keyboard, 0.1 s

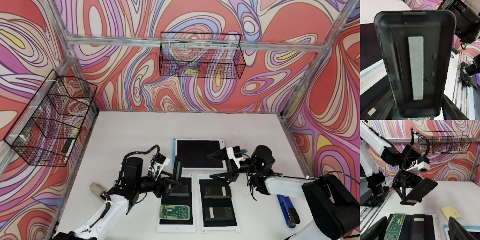R 140 681 370, -100 0 -3, -3 1 100, 80. L -3 743 339, 87 38 31, 47 -50 -73, 58. Camera 894, 2 75 66, 100 -3 0

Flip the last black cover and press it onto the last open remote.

L> d8 r3 w3 i4 e3 l2 x40
